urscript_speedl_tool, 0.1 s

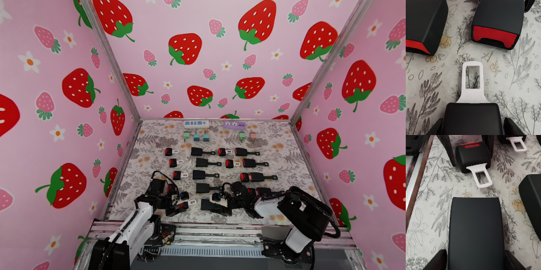R 44 881 251, -84 54 6, 7 1 100, 54. L -113 884 256, 67 73 15, 20 1 -98, 57. Camera 903, -1 78 63, 100 1 0

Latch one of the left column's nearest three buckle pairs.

speedl(in_tool([0.002, -0.003, 0.004, 0.00, 0.00, 0.00]), a=5) # right
rq_move(159) # right
speedl(in_tool([0.000, 0.000, 0.000, 0.00, 0.00, 0.00]), a=5) # left
rq_move(147) # left
